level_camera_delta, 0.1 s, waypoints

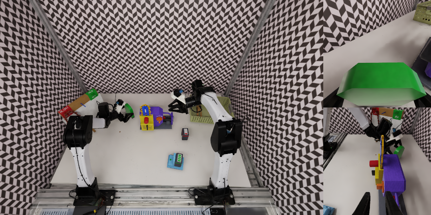R 49 638 515, -91 41 -2, -2 0 100, 24. L -246 818 640, 68 34 65, 69 1 -72, 93. Camera 878, 0 78 63, 100 0 0

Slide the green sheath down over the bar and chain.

R500500500499500499501 L499499500500501499501
